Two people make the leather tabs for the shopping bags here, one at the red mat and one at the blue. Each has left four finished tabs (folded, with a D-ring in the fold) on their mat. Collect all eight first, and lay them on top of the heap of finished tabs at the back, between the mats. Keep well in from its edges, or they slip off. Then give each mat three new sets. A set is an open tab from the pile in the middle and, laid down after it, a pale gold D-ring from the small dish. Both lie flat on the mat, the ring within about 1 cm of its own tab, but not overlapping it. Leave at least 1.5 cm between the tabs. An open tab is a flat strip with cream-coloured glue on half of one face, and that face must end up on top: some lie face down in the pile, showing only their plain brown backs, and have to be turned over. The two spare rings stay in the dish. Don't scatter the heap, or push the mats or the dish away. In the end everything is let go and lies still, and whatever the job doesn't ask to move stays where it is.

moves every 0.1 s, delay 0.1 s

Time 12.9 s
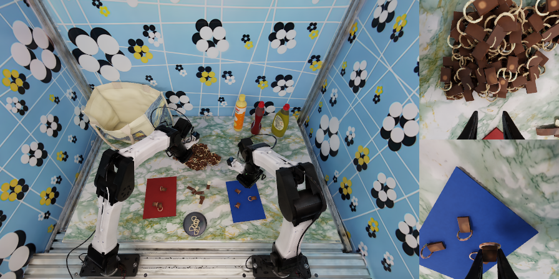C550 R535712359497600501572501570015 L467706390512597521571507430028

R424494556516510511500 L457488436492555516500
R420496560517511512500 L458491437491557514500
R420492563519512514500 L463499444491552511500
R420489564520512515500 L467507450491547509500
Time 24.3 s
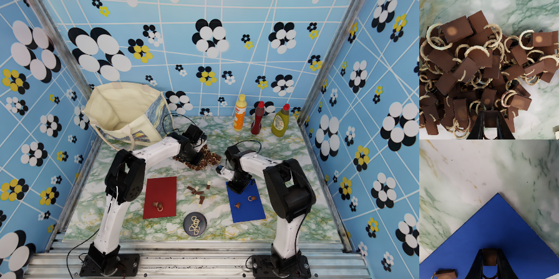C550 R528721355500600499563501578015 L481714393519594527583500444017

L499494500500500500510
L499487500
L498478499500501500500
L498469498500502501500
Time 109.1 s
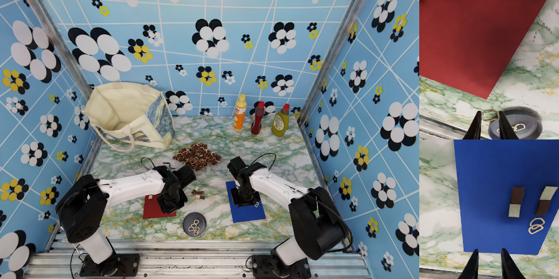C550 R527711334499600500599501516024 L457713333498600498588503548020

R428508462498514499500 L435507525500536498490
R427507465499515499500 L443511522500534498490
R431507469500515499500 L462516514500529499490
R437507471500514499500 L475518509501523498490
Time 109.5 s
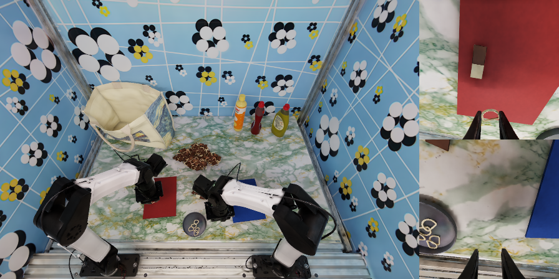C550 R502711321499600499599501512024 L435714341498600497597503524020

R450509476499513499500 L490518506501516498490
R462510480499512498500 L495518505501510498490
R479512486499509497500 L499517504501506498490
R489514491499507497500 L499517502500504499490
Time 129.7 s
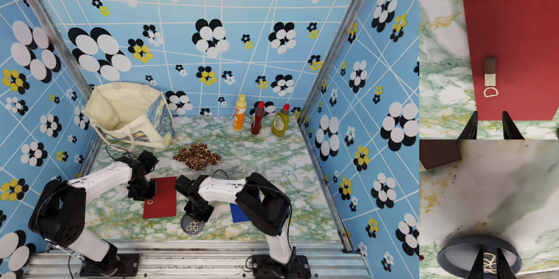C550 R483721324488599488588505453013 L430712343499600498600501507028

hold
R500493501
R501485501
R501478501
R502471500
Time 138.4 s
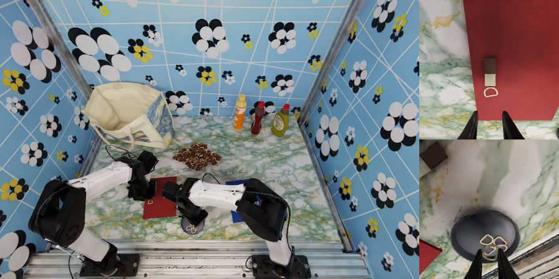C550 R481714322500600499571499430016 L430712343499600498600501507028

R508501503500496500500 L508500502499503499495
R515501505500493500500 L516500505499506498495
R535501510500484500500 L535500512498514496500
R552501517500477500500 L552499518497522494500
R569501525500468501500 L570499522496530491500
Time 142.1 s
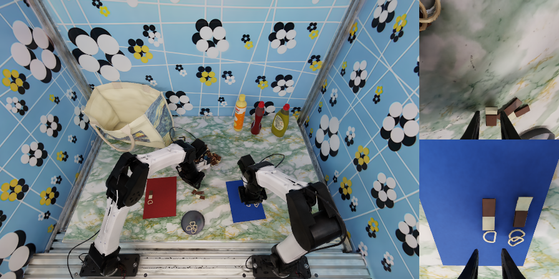C550 R538715339500600499599500512025 L482720361517597485576478439024

R500491501 L501507497
R499491503 L500506497
R499491504 L500506497
R498491504 L500506496
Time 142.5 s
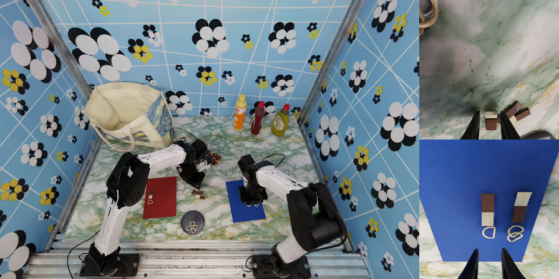C550 R538714338501600497599500512025 L482721361517597486576478439024

R498492504 L500505497
R499494503 L500502498
R500497501
hold
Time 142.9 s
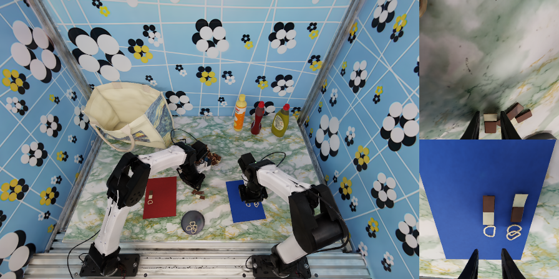C550 R538712339500600499599500512025 L482722360517597485576478439024

hold
hold
hold
L500501500500499500486
L500501500500499500486
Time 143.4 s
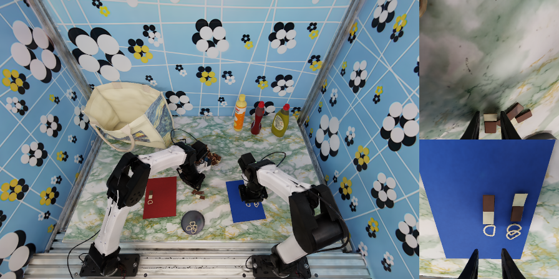C550 R538712339500600499599500512025 L482722360517597485576478439020

L500500500500500500492
hold
hold
hold
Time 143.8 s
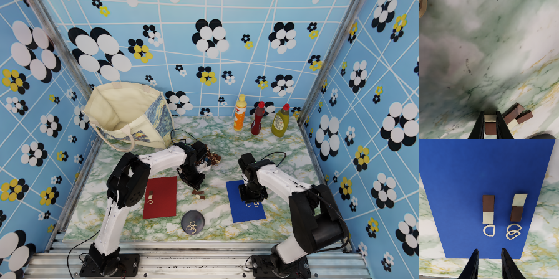C550 R538712339500600499599500512025 L482722360517597485576478439013

L500492500500500500506
L500484500
L500477500
L500470501
L502471502
L502474503
L502477502
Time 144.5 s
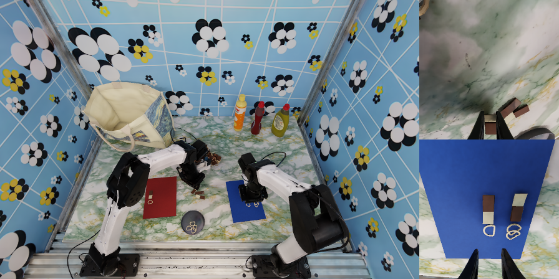C550 R538712339500600499599500512025 L482720359516597484576478439013

L502478503
L503478504503500498500
L504478505503500498500
L504480505503500498500
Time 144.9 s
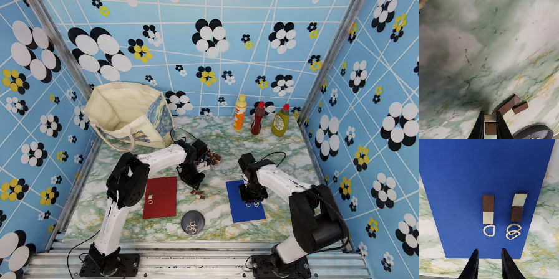C550 R538712339500600499599500512025 L481719359515597483576478439013

L502487503
L500495500
L499502499
L499503499
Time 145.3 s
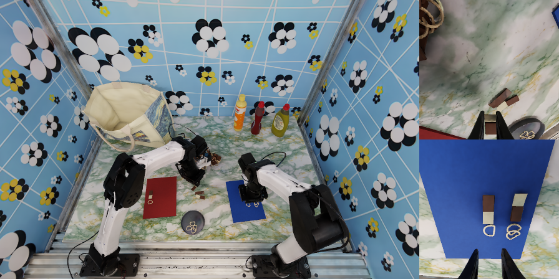C550 R538712339500600499599500512025 L482714360517597486576478439013

L500503500
L500503501
L500503501
L500503501
L500503501
L500503501
L500503501
L500503501
L500503501
L500503500
L500503500
L499503500
L499503500
L499503500
L499503500
hold
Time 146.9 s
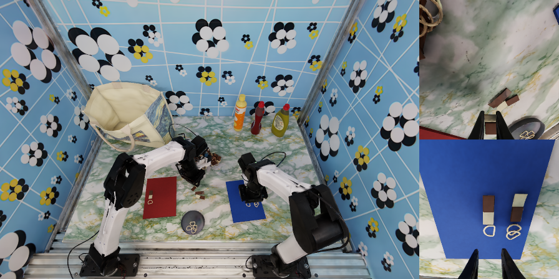C550 R538712339500600499599500512025 L482714360517597485576478439013

hold
hold
hold
R492500502500501500526 L491500499500495502500
R484500504500501500526 L482500499500491503500
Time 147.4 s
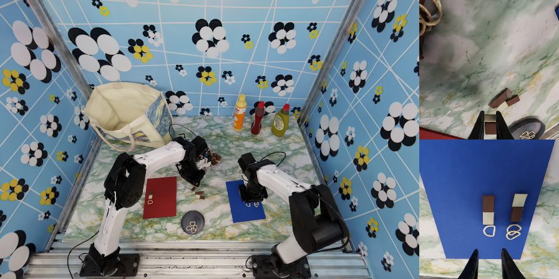C550 R538712339500600499599500512030 L482715360517597485576478439013

R463501510500502500514 L460499497501481507500
R446504512 L443493498502472510500
R429507514497504499500 L427484503506463511500
R421508516497507499500 L421481507509458511500
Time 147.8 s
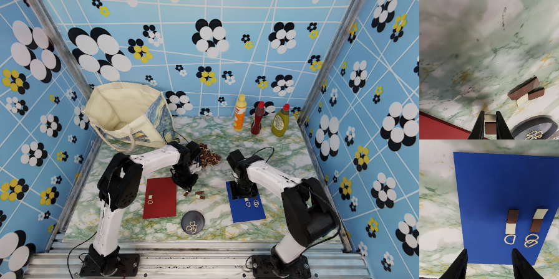C550 R526711344499600501599501514050 L470718356510598483587483454013

R418507516497509498500 L424488505510458511500
R420508514497510498500 L429495504510460511500
R434510509496509497500 L448503504509469508500
R446512504495509496500 L463506505508477506500
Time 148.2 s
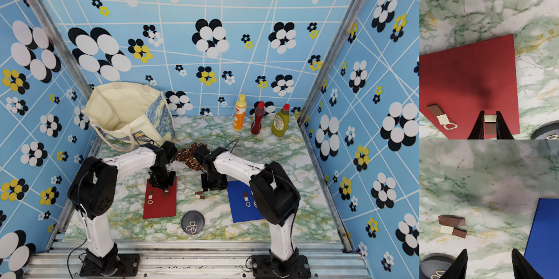C550 R497711353496600503599503511050 L446717356503600492600497492013

R468516498495507495500 L480506507507486503500
R483519494495506495500 L490505507506492501500
R497520490495504495500 L494502507505496500500
R501519491495503495500 L495502504504497501500
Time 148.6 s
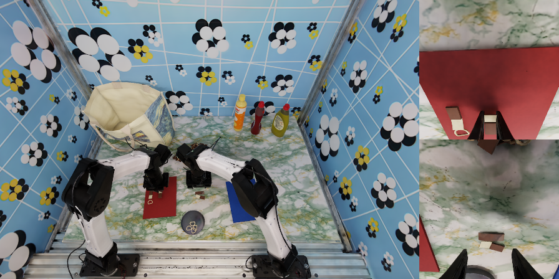C550 R484713356496600502600504506050 L440720356500600495600500505013

R501515492496502496500 L494501503503498501500
R501513492497501496500 L494502501
R501512492497501497500 L494501500
R500512492497500497500 L493501499
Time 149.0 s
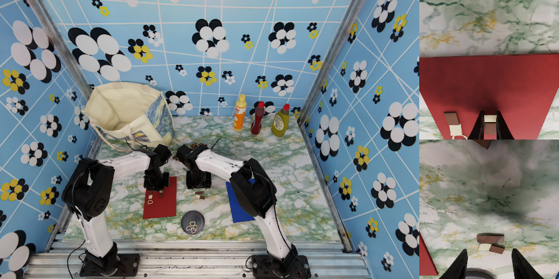C550 R484714356497600501600503504050 L441721357501600498600500506013

R501511492497500497500 L493500499
R500511492497500497500 L493500499
R501511493497500497500 L493500499
R501509494498500497500 L493500498
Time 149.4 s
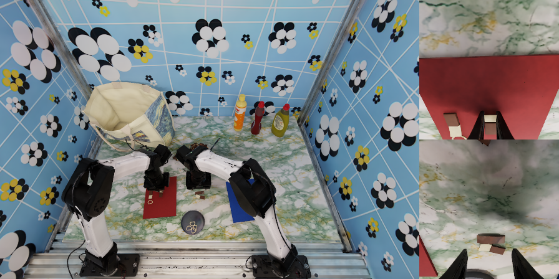C550 R484715355498600500600502504050 L441721358501600498600500506013

R502505496 L494499499
R502501498 L496498500
R502500499 L497497500
R502500499 L497497500
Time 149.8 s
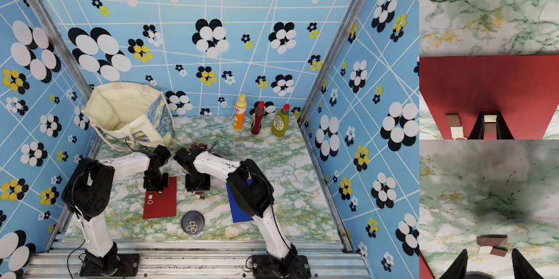C550 R484717354499600499600501504050 L440721357500600498600500507013

L498498500
L500497501
L502498500
L502498500
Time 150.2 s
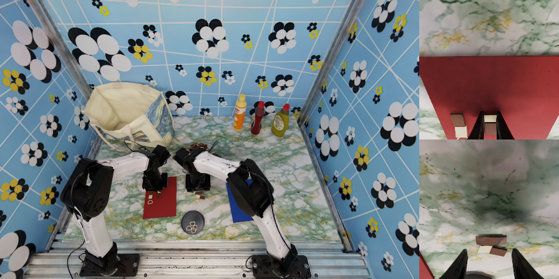C550 R484717354500600499600500504050 L439721357499600498600501508013

L502498500
L502499500
hold
hold
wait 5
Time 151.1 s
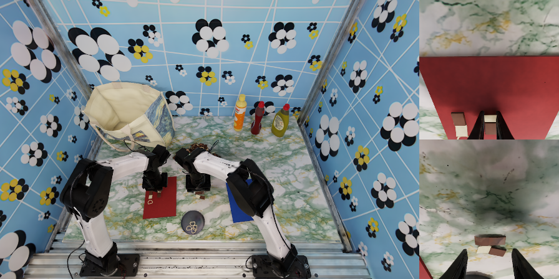C550 R485717354500600499600500504050 L439721357499600499600501508013

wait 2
R500502501 L501499500500500500514
R501504502 L501499501500500500511
R502507502 L500491501500500500506
R501508504 L500484501
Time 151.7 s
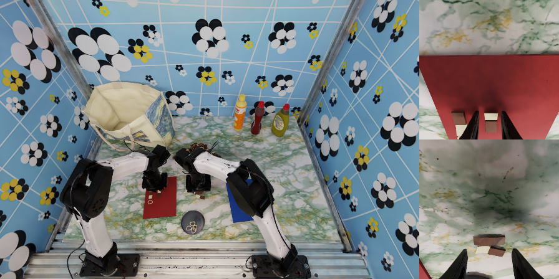C550 R485718353501600498600499504050 L438721357499600498600502508025

R500506505 L494477501
R499504506 L488473499
R499504505 L483479498
R500504505 L481487497
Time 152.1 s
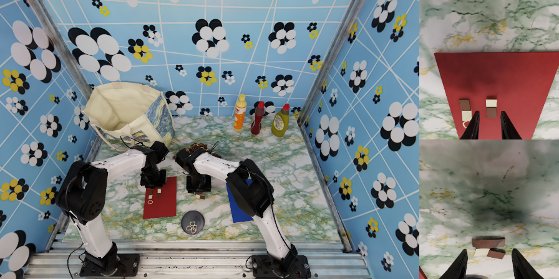C550 R485719353501600498600499504050 L437714358499600499600501508025

R500504503 L486495497
R500504502 L492499497
R501504500 L496500498
R501504500 L497500499
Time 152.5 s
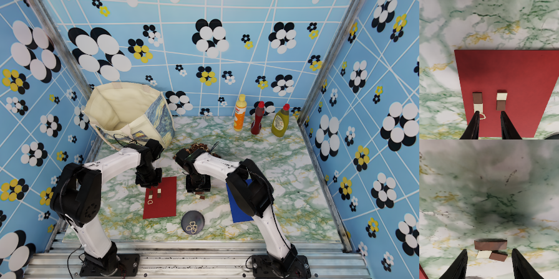C550 R484719354500600499600500504050 L434712358499600499600501509025

R501504500 L497500500
R500506500 L497500499
R501508500 L498500500
R500509500
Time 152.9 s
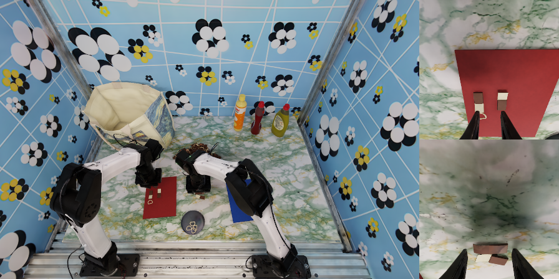C550 R485721354500600499600500505050 L434712358499600498600501508025

R500505501
R499502501
hold
hold
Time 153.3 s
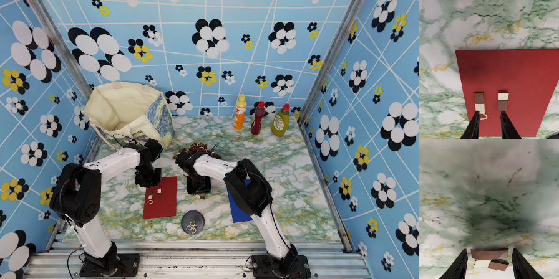C550 R485722353501600499600500505050 L434712358499600498600501507025

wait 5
R500501501500499501485
R500501501500499501485
R501501500499500500491
hold
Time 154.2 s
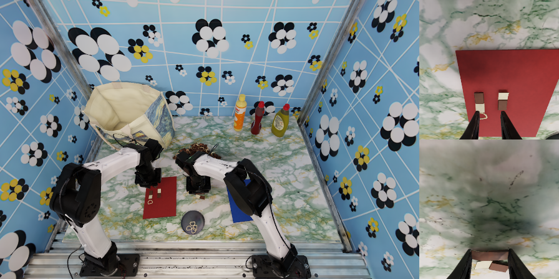C550 R484722354500600499600500505039 L434712358499600498600501507025

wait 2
R501493499499500500506
R501485499
R501477498
R501470498
R499472499
R498476499
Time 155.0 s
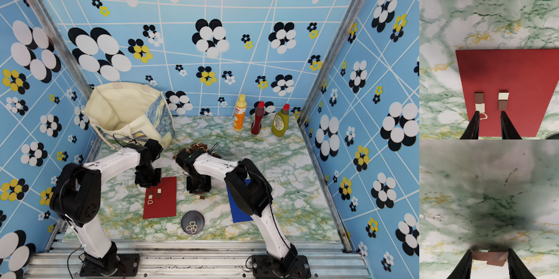C550 R485721353501600498600499505039 L434712357499600498600501507025

R498479499
R498480500
R496481501502500503500
R497485501502500503500
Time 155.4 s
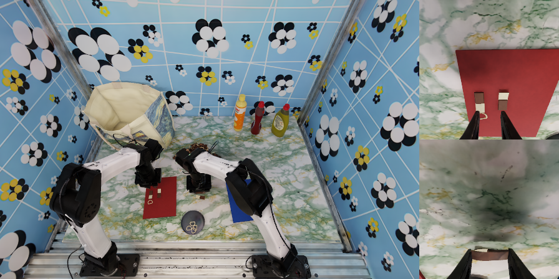C550 R486718353502600497600498505039 L434712357499600498600501507025

R497491501
R498498500
R499502499
R499502499
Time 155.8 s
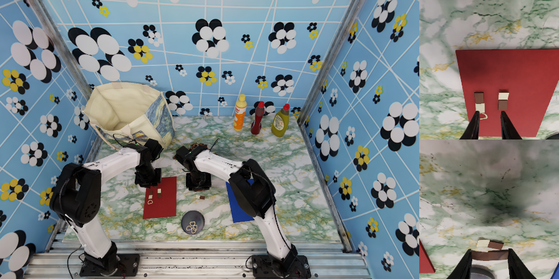C550 R485714354500600499600501505039 L434712357499600498600501507025

R499502500
R500502500
R500502500
R500502500
R500502500
R500502500
R500502500
R500502500
R500502500
R500502500
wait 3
R500502499
hold
R500500499 L500499500500500500515
R501499499 L500497500500500500515
R501495500500500502500 L501494500500502498509
R501492501500500505500 L503491501500504496500
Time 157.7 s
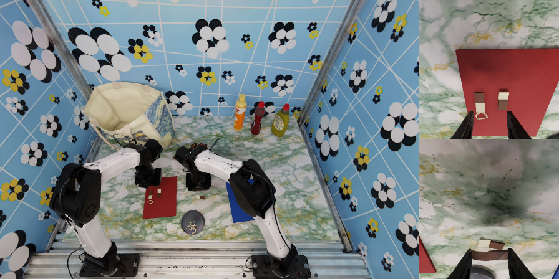C550 R485714354499600499600501505039 L433712357499600498600501507039

R500487503500500514500 L510489503501510490500
R501482507500501522500 L516488505502516485500
R499473512501502534500 L525485508505524477500
R494467517503501544500 L532483511507530471500
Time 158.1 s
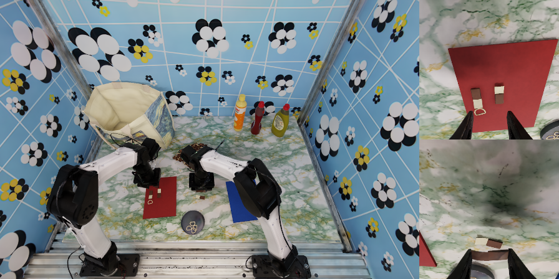C550 R487714353489599496599512503039 L435710357507600497600493499039

R489465518503500553500 L540481513512536464500
R484462520504499558500 L546480515517541459500
R479459521504498563500 L552477516525544455500
R477455521506497565500 L555476515530545452500
